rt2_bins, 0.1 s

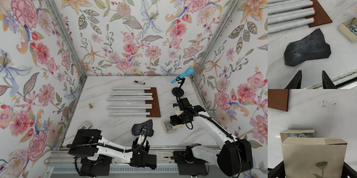R 212 -254 88, 18 6 -98, 20 -98 -2, 87. L 94 3 88, 77 -24 -59, -31 -95 -1, 37. Camera -133 63 887, 63 0 -77, -1 -100 0

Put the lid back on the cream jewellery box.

0 127 131 127 128 128 129 29 128 128 128 128 128 128 156
